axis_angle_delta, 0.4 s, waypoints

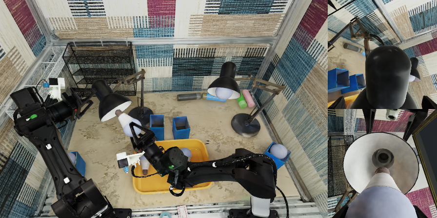R 217 184 336, 65 66 39, -30 -24 92, 64. L 296 331 413, 74 -65 -16, -19 -44 88, 80. Camera -163 71 886, 65 0 -76, 1 -100 0

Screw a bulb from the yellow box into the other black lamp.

right position: 1.4 1.9 0.8; rotation: 0.47 0.52 -0.72 2.4; gripper: 5.9
left position: 2.5 -1.6 0.2; rotation: 0.77 -0.51 0.39 2.3; gripper: 8.0
